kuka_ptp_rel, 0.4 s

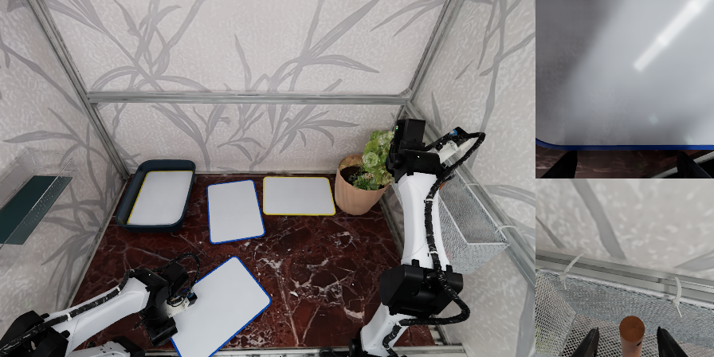R joints -11 100 117 -60 56 38, 367 -519 400, 24 -89 -38, -97 -26 -1, 44. L joints -30 69 29 -61 -4 21, 99 260 17, -13 16 -98, -79 -61 0, 71. Camera -121 -34 888, 69 -3 -73, -2 -100 2

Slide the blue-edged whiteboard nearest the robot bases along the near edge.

R: PTP_REL {A1 7.76, A2 -1.00, A3 3.77, A4 -11.88, A5 3.29, A6 6.32}
R: GRIP(44.8)
L: PTP_REL {A1 -0.14, A2 0.56, A3 -0.25, A4 0.81, A5 0.02, A6 -0.15}
L: GRIP(69.9)
